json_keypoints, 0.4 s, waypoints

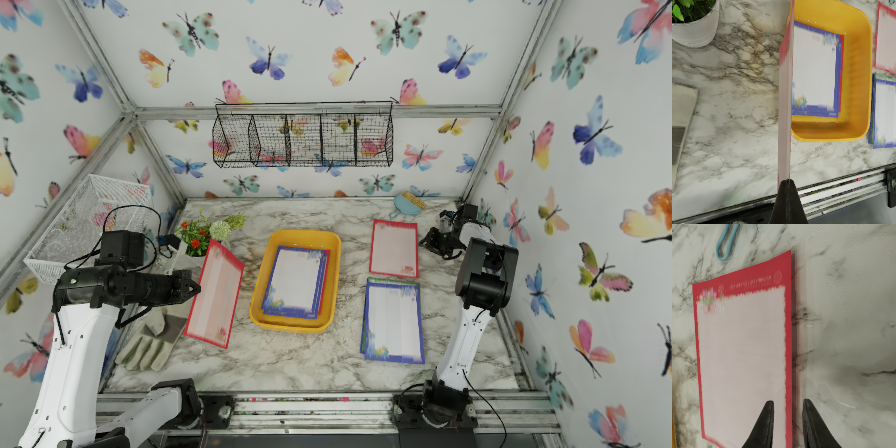R 489 -369 41, 43 43 -79, -13 -84 -53, 23. L 209 263 270, 42 -33 -85, -6 -94 34, 1. Camera -120 -65 901, 63 0 -77, -1 -100 -1
{"right": {"points": [437.2, -420.2, 136.6, 491.7, -350.4, 52.8, 485.8, -386.8, 29.9]}, "left": {"points": [158.2, 302.9, 371.5, 207.8, 253.5, 273.5, 209.2, 272.8, 266.6]}}

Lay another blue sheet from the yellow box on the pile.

{"right": {"points": [420.0, -373.0, 231.5, 471.4, -318.5, 135.2, 465.5, -359.1, 119.2]}, "left": {"points": [157.9, 302.5, 371.8, 207.9, 253.9, 273.7, 209.2, 272.8, 267.0]}}
